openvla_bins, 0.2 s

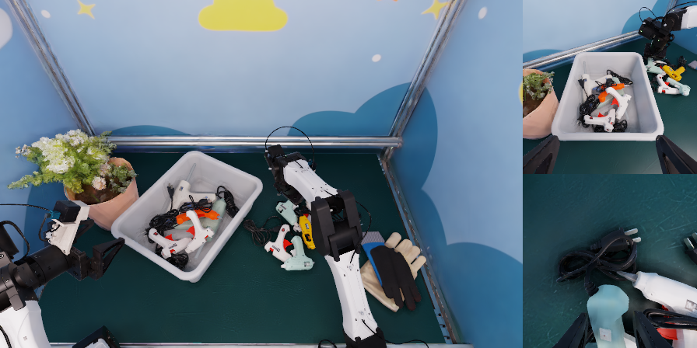R 120 75 1054, 30 37 88, 69 56 -47, 44. L -334 127 641, 44 -31 84, 87 38 -32, 91. Camera 895, 1 -65 -76

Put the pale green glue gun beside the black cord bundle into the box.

128 128 128 128 128 127 118 128 128 128 128 128 128 255
